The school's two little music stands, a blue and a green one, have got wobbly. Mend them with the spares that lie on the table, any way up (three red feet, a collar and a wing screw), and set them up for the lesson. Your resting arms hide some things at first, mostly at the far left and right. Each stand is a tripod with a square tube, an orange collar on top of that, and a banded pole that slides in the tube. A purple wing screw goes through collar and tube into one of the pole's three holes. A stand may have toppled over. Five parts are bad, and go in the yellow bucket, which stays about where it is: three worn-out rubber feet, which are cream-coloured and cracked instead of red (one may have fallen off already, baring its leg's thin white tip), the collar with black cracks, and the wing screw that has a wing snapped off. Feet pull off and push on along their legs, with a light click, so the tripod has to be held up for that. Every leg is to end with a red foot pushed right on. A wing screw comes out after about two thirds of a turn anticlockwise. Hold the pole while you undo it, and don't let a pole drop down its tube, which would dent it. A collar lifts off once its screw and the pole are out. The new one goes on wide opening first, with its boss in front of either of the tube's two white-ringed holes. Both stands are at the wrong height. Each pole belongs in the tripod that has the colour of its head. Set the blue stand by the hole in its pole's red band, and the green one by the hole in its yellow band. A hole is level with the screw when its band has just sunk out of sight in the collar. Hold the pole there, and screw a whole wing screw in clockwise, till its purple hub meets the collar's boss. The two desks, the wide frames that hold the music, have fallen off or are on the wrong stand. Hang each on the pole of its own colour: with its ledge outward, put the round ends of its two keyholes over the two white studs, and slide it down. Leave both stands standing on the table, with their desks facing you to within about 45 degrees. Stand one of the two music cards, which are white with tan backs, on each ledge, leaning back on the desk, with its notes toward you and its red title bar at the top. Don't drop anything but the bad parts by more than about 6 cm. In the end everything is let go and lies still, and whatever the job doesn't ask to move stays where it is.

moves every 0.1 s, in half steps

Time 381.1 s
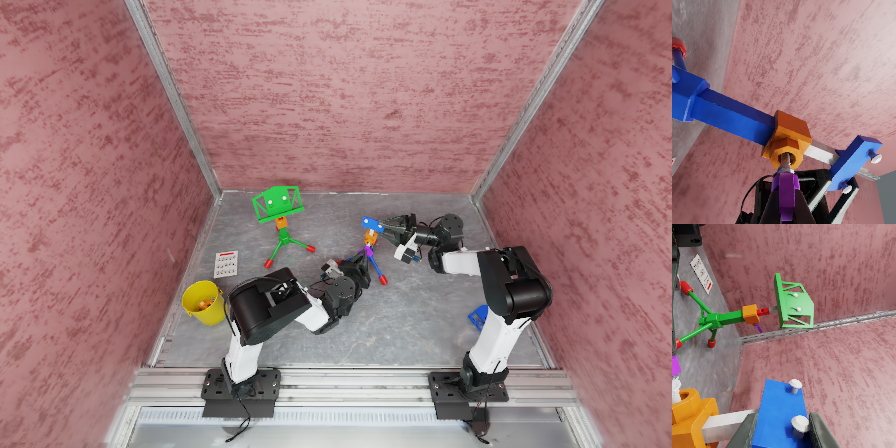C551 R534660377401495516507402516032 L527677366540499591458411517007

L513504525500498500500
L512504524
L508508519
L505512514
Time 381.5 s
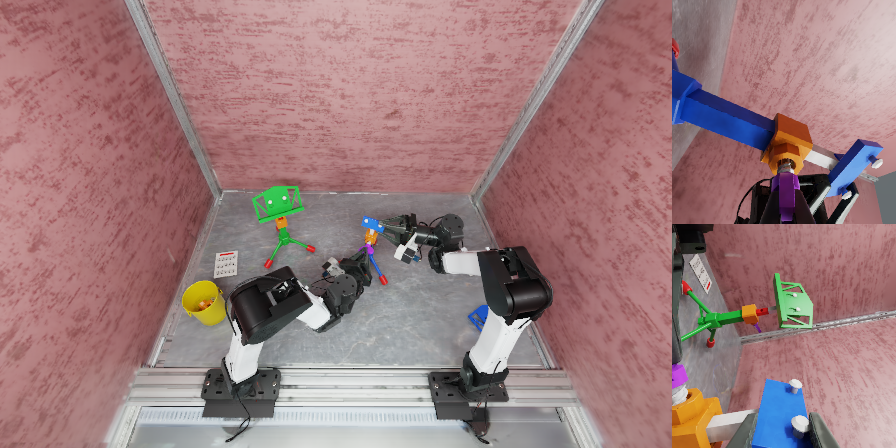C551 R534659377401495516508402516032 L528676367540498592457411517007

L505512514
L505512514
L505512514
L504510512516498540500
R499502498 L504508509532498580500
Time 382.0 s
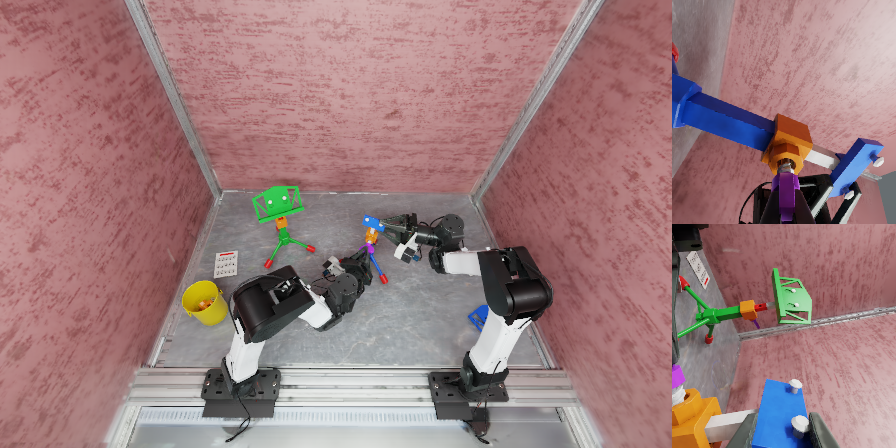C551 R535659378402495518508402516032 L528676369539497592463408513007

R499502496 L502506506546496614500
R498502494 L501504504553496631500
R498502494 L501504504555496640500
R498502497 L502506503557496643500
